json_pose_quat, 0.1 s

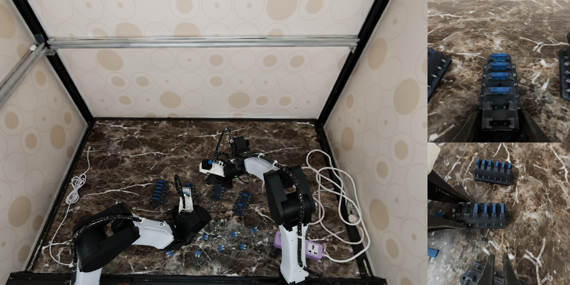R 385 -60 68, 1 77 -64, 100 1 2, 10. L 312 22 20, 84 2 -54, 1 -100 -2, 46. Camera -100 -74 929, 62 -1 -79, -2 -100 -1
{"right": {"position": [0.385, -0.060, 0.068], "rotation": [0.296, -0.632, -0.647, -0.308], "gripper": 0.010}, "left": {"position": [0.312, 0.022, 0.020], "rotation": [0.010, -0.877, 0.001, -0.480], "gripper": 0.046}}

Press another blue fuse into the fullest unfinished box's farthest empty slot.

{"right": {"position": [0.387, -0.055, 0.081], "rotation": [0.303, -0.616, -0.649, -0.328]}, "left": {"position": [0.311, 0.023, 0.017], "rotation": [0.011, -0.877, 0.002, -0.480], "gripper": 0.040}}
